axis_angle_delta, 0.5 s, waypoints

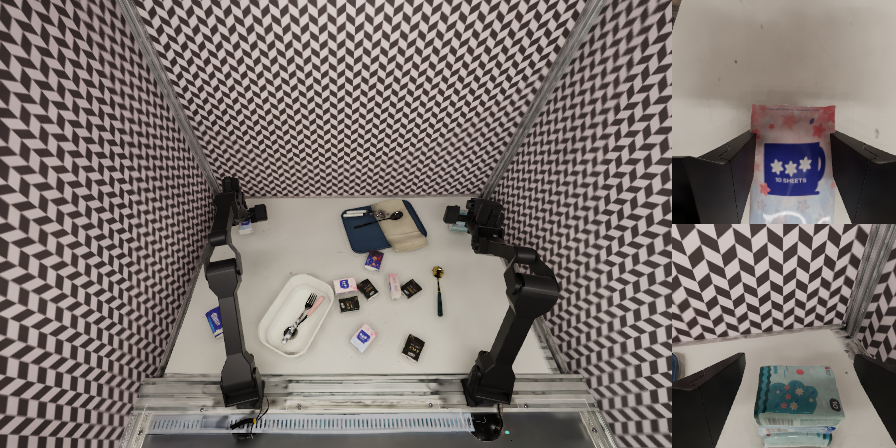R 562 -413 124, 92 -18 -35, -19 -98 -1, 79. L 586 428 43, 43 9 -90, 20 -98 0, 42. Camera -110 67 878, 63 0 -78, -1 -100 -1

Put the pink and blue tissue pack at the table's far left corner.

right position: 0.0 0.0 0.0; rotation: -0.15 -0.97 -0.18 0.1; gripper: 8.0
left position: 0.0 -0.1 -0.6; rotation: -0.10 0.10 0.99 0.7; gripper: 4.0
